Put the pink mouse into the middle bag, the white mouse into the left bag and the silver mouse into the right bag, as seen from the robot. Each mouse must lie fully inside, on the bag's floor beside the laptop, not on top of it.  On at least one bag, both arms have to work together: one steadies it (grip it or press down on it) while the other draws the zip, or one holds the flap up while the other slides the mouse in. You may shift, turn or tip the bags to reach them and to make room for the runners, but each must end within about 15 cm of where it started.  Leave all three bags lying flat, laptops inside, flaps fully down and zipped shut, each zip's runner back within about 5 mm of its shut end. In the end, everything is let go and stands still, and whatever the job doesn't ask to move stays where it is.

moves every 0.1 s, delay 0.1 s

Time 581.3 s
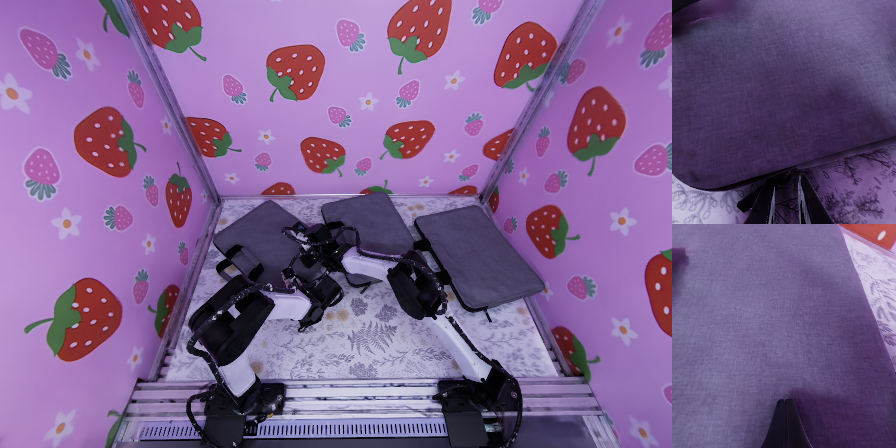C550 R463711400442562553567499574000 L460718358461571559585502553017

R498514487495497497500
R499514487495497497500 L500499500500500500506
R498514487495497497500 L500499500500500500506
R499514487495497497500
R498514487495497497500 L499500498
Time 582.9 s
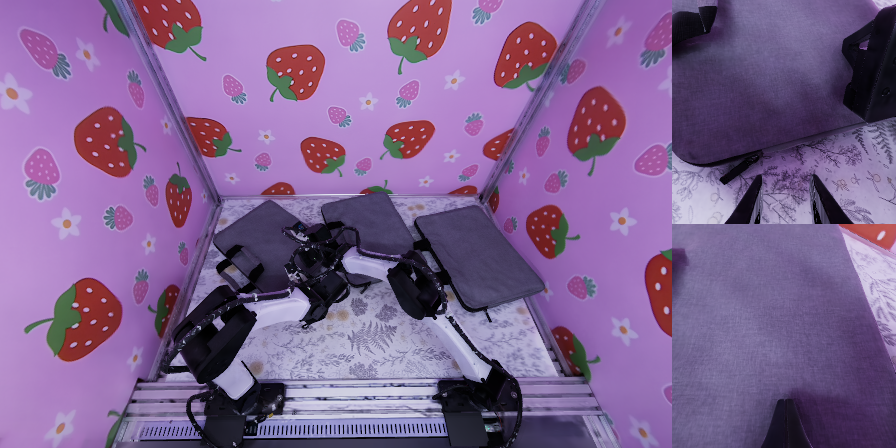C550 R463711400442562554567499574000 L467706359469569565585490552033

R498514487495497497500 L479510480492499510500
R498514487495497497500 L480510481493499510500
R498514487495497497500 L481509481493499510500
R498514487495497497500 L482509483494500509500
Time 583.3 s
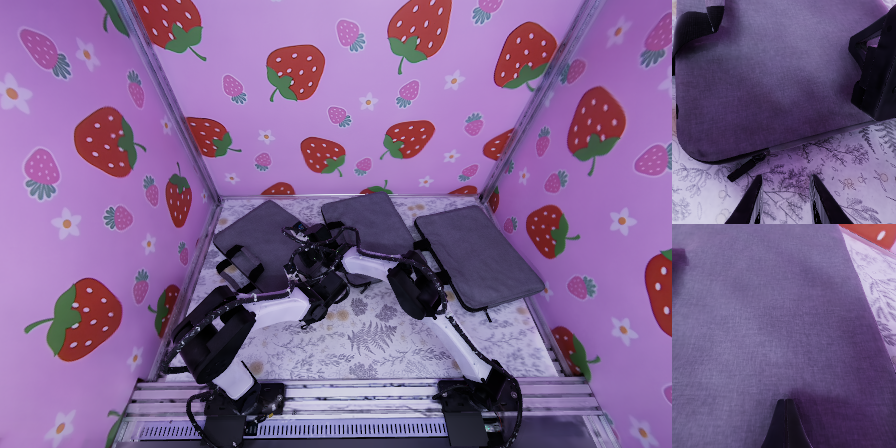C550 R463711400442562554567499574000 L465707357466570563585493553033

R499514487495497497500 L485507486494500507500
R498514487495497497500 L489504491496500505500
R498514487495497497500 L495500496498500503500
R498514487495497497500 L498500499
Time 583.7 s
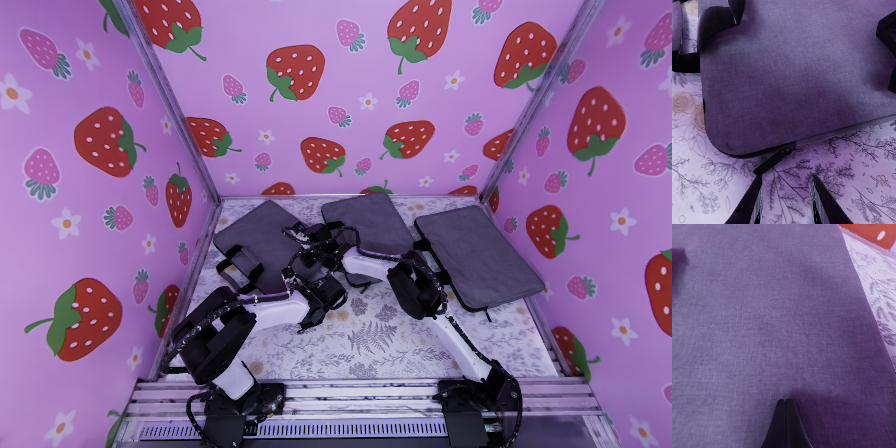C550 R463711400442562554567499574000 L462709354462571560585501553033

R499514487495497497500
R498514487495497497500
R498514487495497497500
R498514487495497497500
R498499487495497497500 L497493497
R498485487495497497500 L493486494
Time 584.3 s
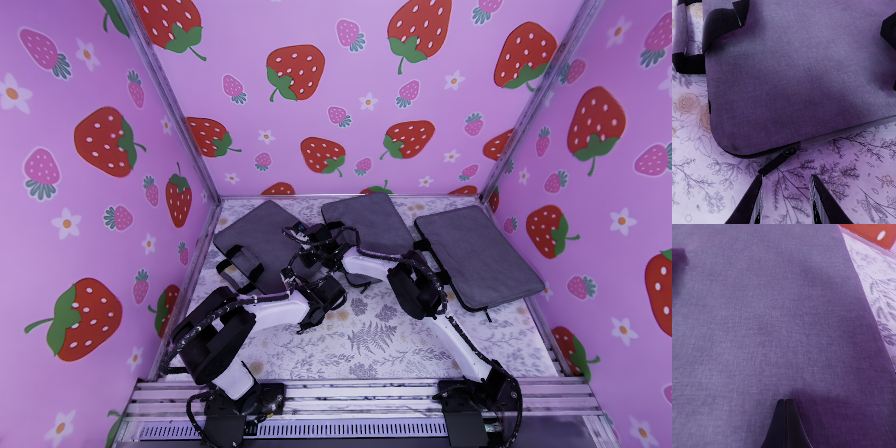C550 R463711400443562553567499574000 L461709353461571559585502553033

R499472486495497497500 L490479491
R499459487497497498500 L487477489
R504453485498497500514 L485472490
R507446485500497502506 L484466491
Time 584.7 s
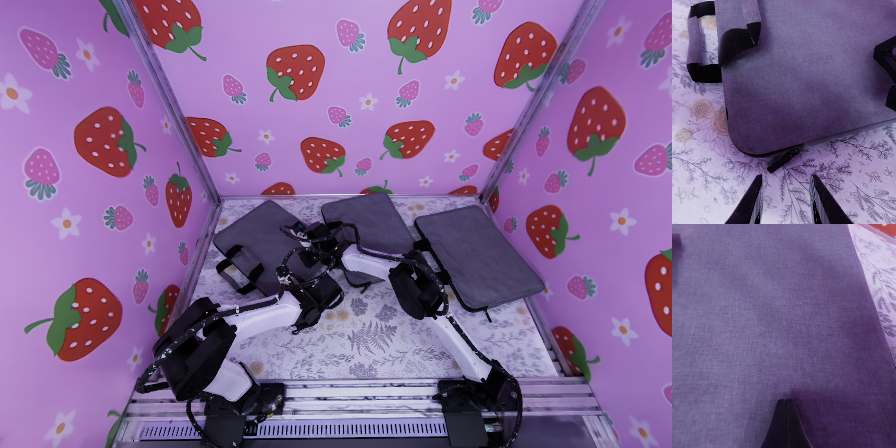C550 R466711398447569549567499574003 L459701351463570561585498553033

R504445488502497505500 L488471494
R505444489505497507500 L490466498
R507441491507497510505 L489464499
R505440493508497511505 L489466500
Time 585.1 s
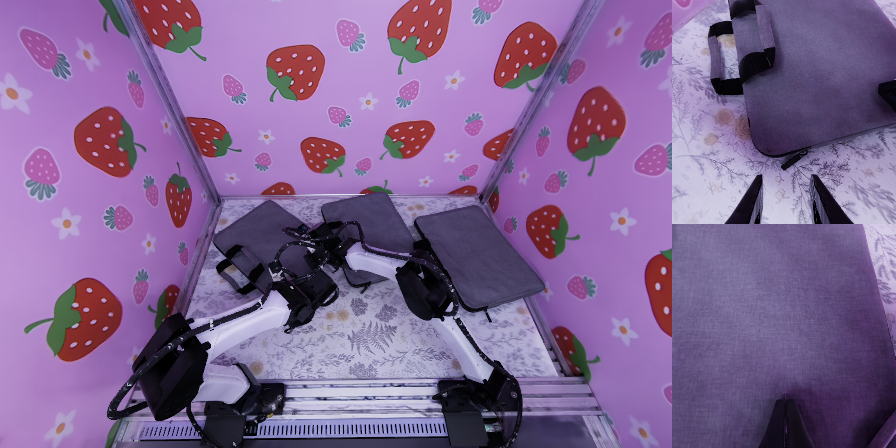C550 R473711392452576544567499574003 L456691350462570561585500553033

R507437495510497512506 L493477500
R508434495511497513505 L495490498
R512432492512497514507 L497498498497501501500
R512429493512496514505
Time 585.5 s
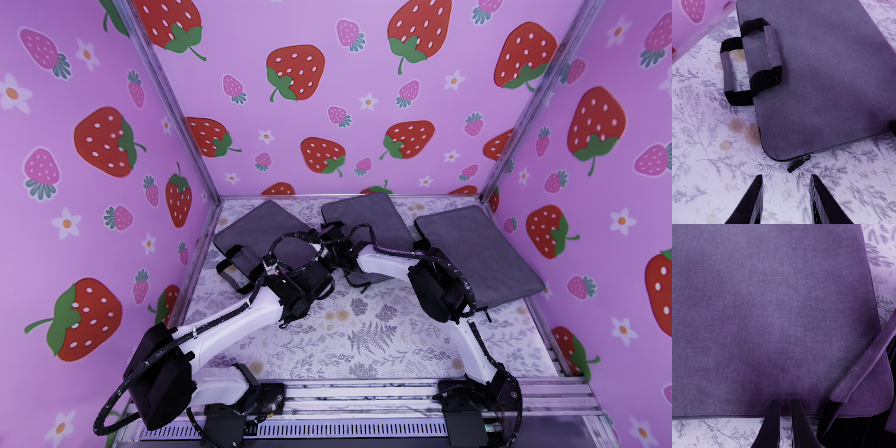C550 R485713385456580541568500573011 L454685349462570560585501553033

R496424503515496517506 L500498502
R478412514519496521500 L501498502
R467408520521496522500 L502498502
R466412519520495522500 L503498501
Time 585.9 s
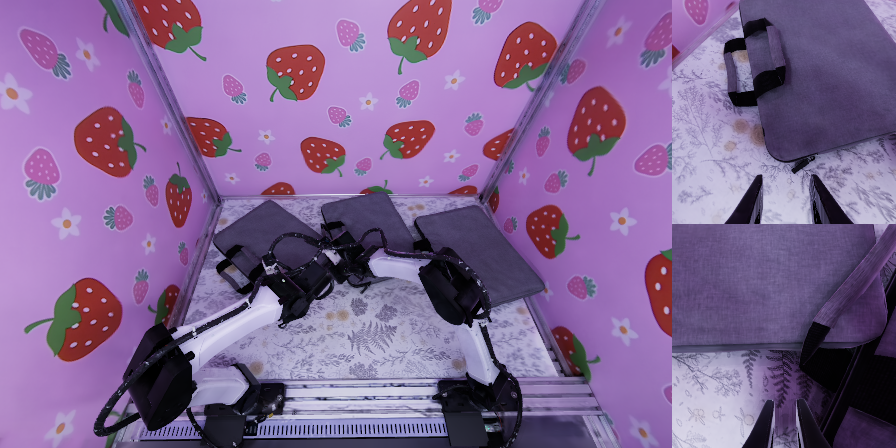C550 R492715381460583538568500573016 L453685350461570560585502553033

R466414519520495522500 L503499501
R466414519520496522500 L502500500
R468417519519496521500
R473427519517498518500
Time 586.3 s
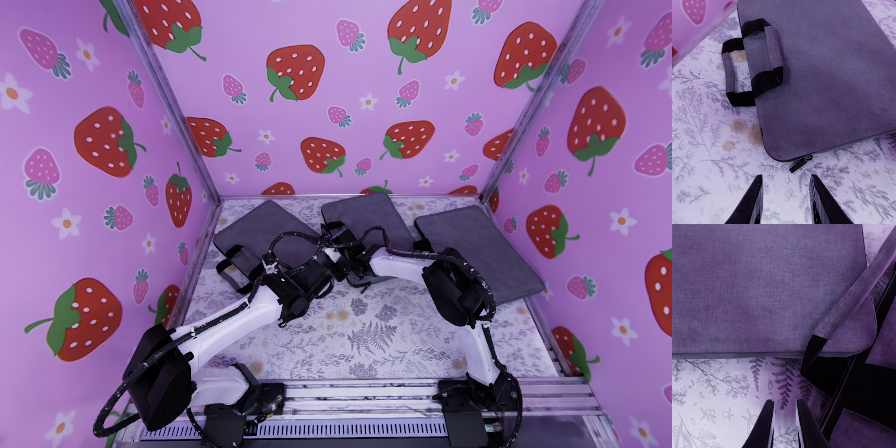C550 R490708382454579541567501574016 L454685350462571560585501553033

R489440511514498515500
R506456502511499511500
R521472492507500507505
R529486487504500504505
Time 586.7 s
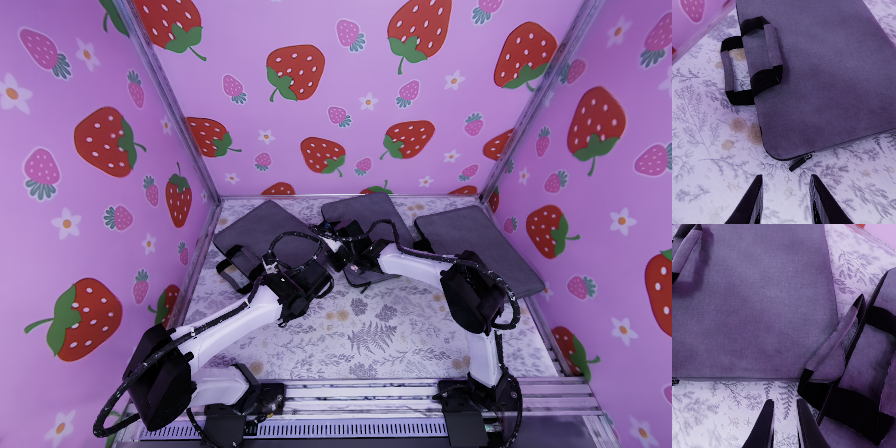C550 R489692382445569547565500576018 L454685350462571560585501553033

R533492490503501502506
R534492491503501502500
R532489490503501503506
R531488489503500503505
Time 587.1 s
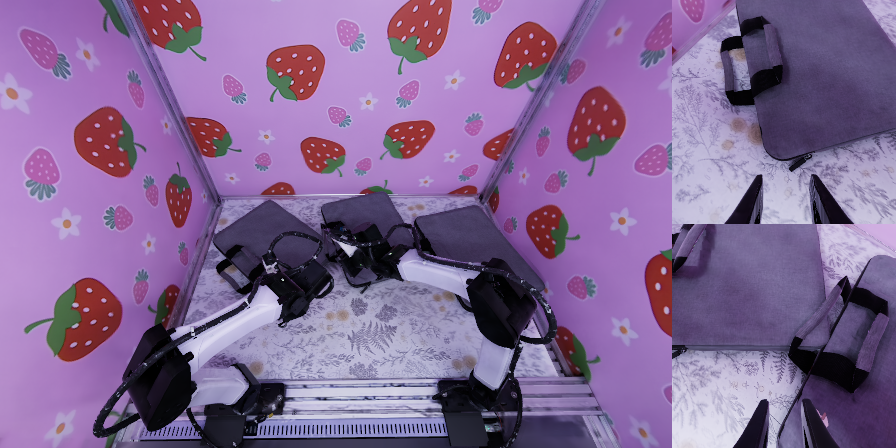C550 R501691376445569547565500576026 L454685350462571560585501553033

R531489489503500503506
R532491488503500502500
R522496493
R519497493501500501505
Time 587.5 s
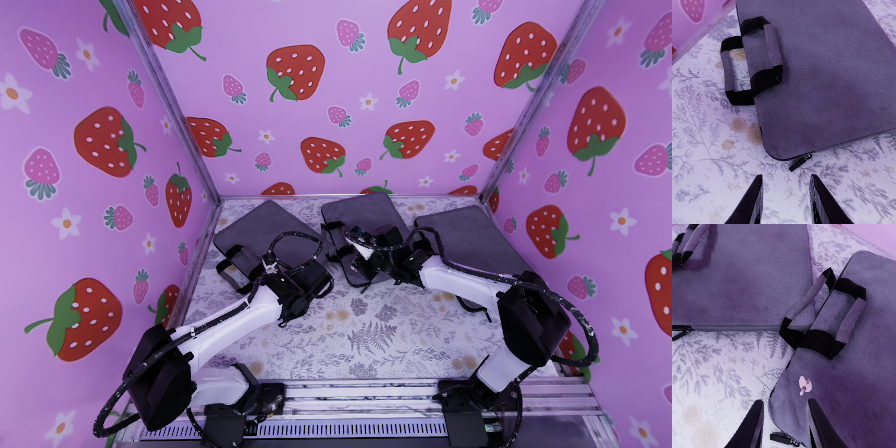C550 R511686372444567549566500576031 L454685350462571560585501553033

R518500493501500501505
R522503490
R517503493
R513502495
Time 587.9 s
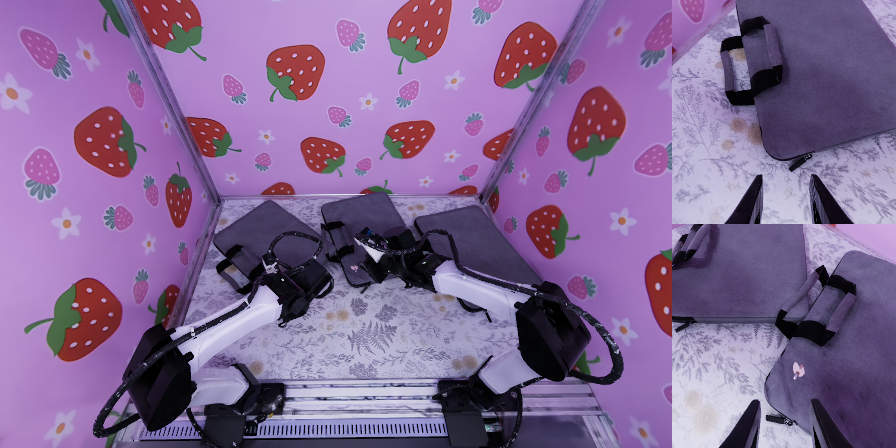C550 R516684369443566549565500576036 L454685350462571560585501553033

R512504496
R514506495
R513505495
R511504496
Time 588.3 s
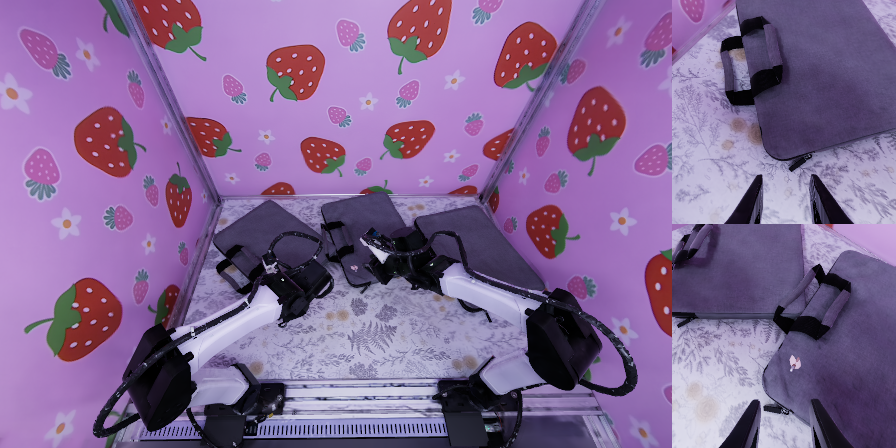C550 R519683368443566549565500576036 L454685350462571560585501553033

R511505496
R511506496
R510507496
R507507497
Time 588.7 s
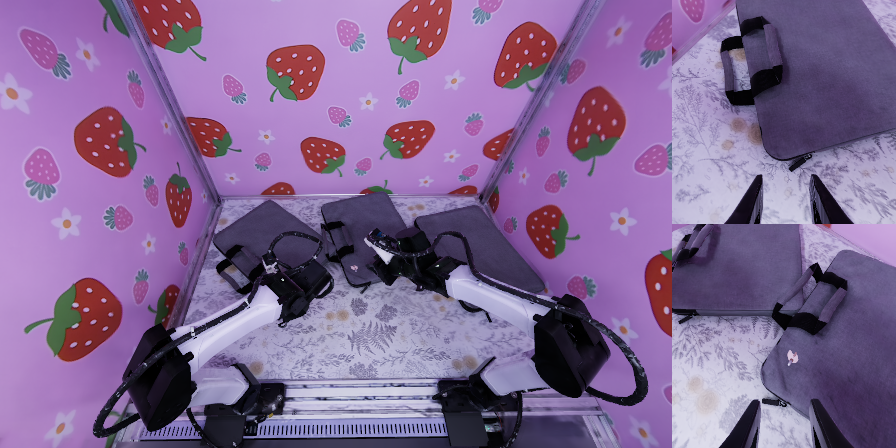C550 R521682367443566549565500576036 L454685350462571560585501553033

R505507499
R504508500
R504508500
R503508500
R503507500
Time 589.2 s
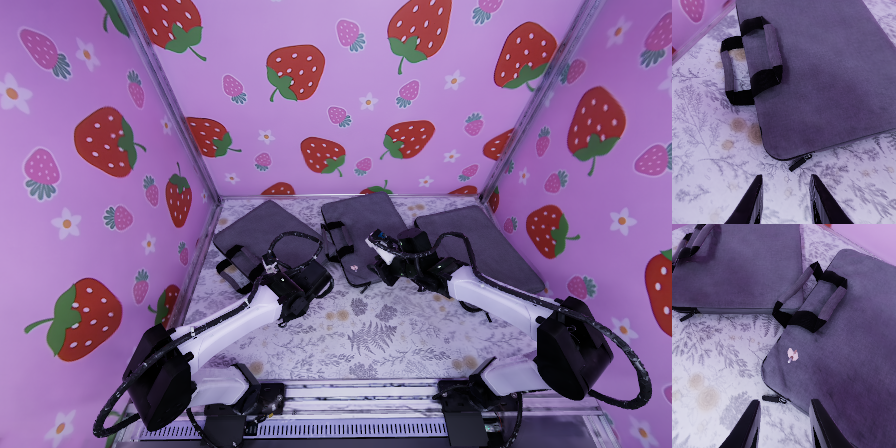C550 R522683366443566549565500576036 L454685350462571560585501553033

R503505501
R501502502
R500500502
R499499502
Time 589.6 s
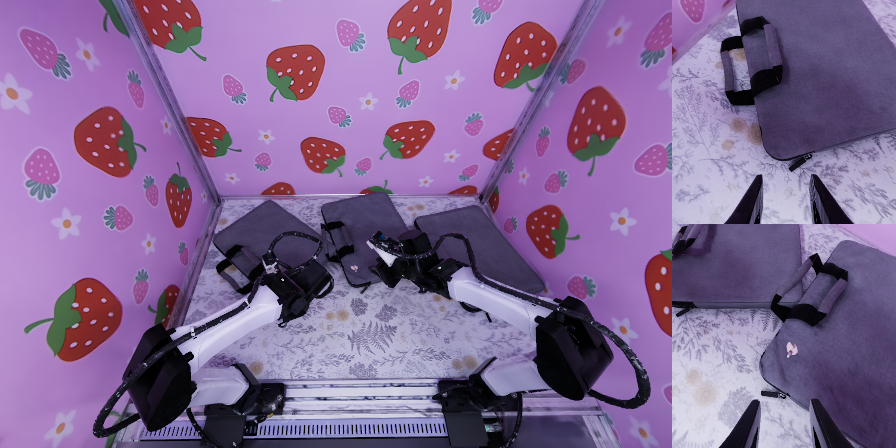C550 R523684366444567548565500576036 L454685350462571560585501553033

R498498502
R499499502
hold
hold
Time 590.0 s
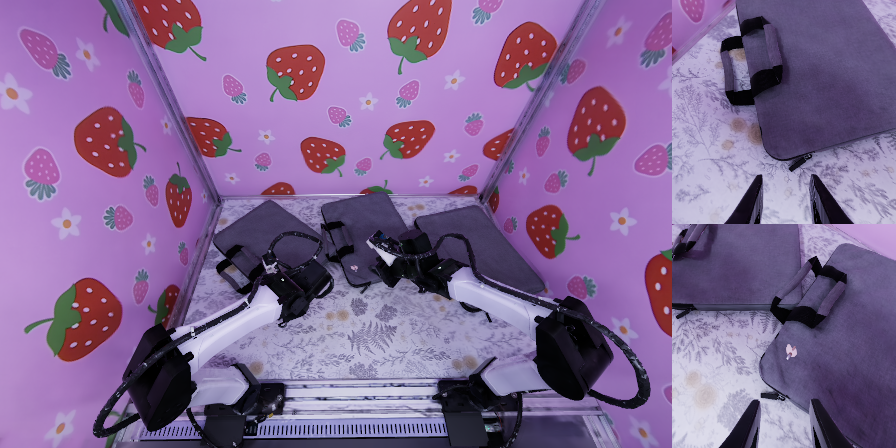C550 R523684367443566549565500576036 L454685350462571560585501553033

hold
hold
hold
hold
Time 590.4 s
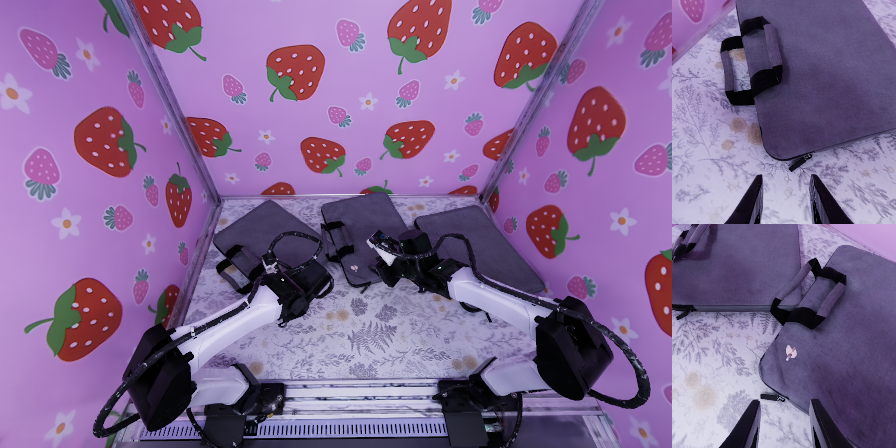C550 R523684367443566549565500576036 L454685350462571560585501553033

hold
hold
hold
hold
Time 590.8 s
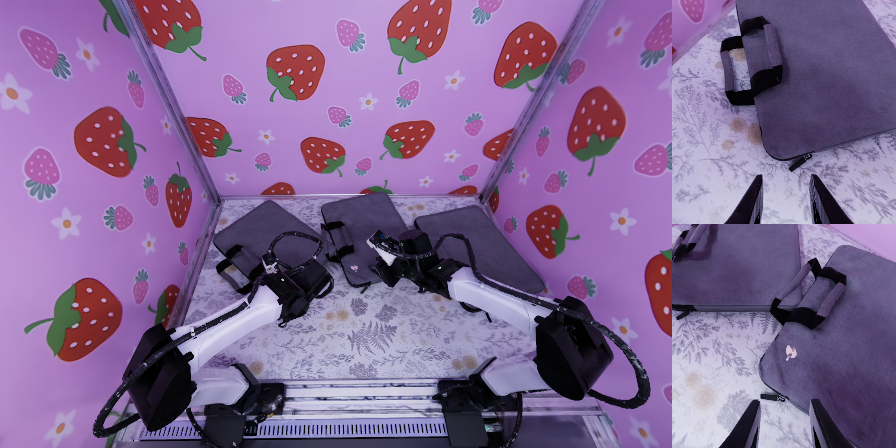C550 R523684367443566549565500576036 L454685350462571560585501553033

hold
hold
hold
hold
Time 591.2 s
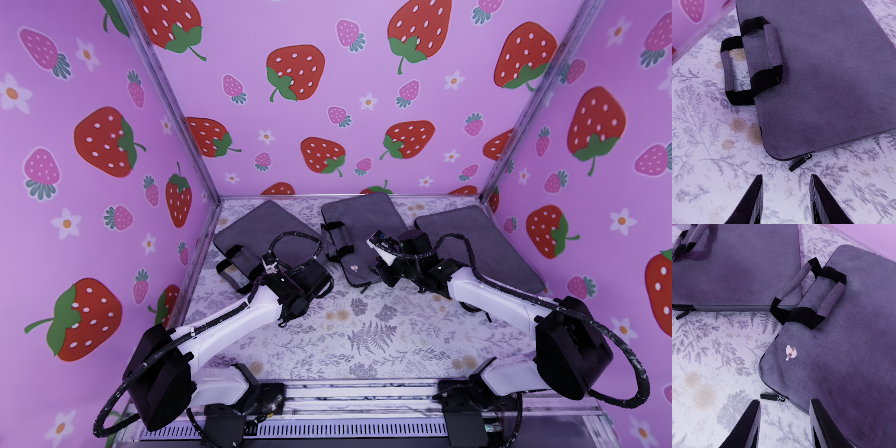C550 R523684367443566549565500576036 L454685350462571560585501553033

done
